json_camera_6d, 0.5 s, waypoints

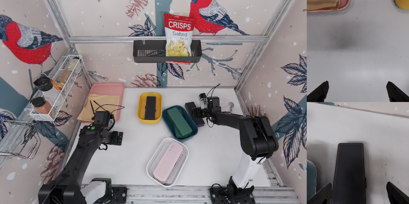R 303 52 1006, -15 -11 98, 97 -18 13, 87. L -222 198 816, 3 32 95, 100 7 -6, 92. Camera 881, -1 -64 -77
{"right": {"position": [0.303, 0.052, 1.006], "rotation": [-0.164, -0.977, -0.136, 0.975, -0.182, 0.130], "gripper": 0.087}, "left": {"position": [-0.222, 0.198, 0.816], "rotation": [0.087, -0.944, 0.320, 0.996, 0.071, -0.060], "gripper": 0.092}}

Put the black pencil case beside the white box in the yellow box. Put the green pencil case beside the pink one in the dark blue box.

{"right": {"position": [0.302, 0.052, 1.006], "rotation": [-0.167, -0.976, -0.140, 0.973, -0.186, 0.135], "gripper": 0.086}, "left": {"position": [-0.221, 0.204, 0.813], "rotation": [0.091, -0.944, 0.318, 0.995, 0.072, -0.072], "gripper": 0.092}}
